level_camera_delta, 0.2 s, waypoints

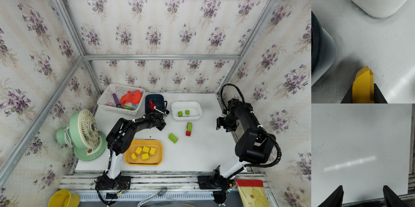R 456 763 416, 0 100 -1, 97 -1 -26, 57. L 58 855 507, 36 85 38, 72 1 -70, 23. Camera 889, 1 77 64, 100 -1 0

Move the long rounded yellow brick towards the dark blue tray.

R500500500500500500501 L497514495497501502477
